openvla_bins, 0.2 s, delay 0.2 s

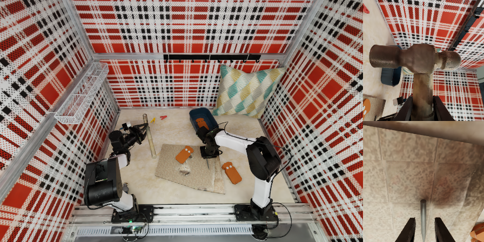R 161 224 915, 0 62 79, 100 -8 6, 23. L -196 32 837, 63 -57 53, -1 -69 -72, 22. Camera 884, 1 -64 -76

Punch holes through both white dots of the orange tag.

128 129 129 128 128 129 64 128 128 128 128 128 128 0
